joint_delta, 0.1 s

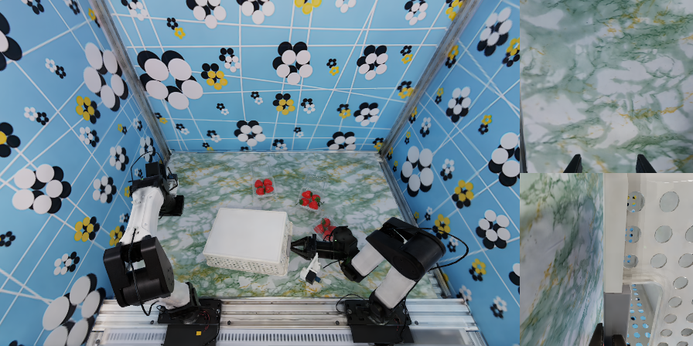R joints 34 100 9 75 -44 -99, 192 -34 91, 18 96 -20, 8 19 98, 6. L joints 16 85 70 -59 0 14, 299 393 153, 24 8 -97, 5 -100 -7, 39. Camera -117 71 885, 63 1 -77, 0 -100 -1

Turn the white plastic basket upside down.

R501515494522501474494 L500500500500500500501
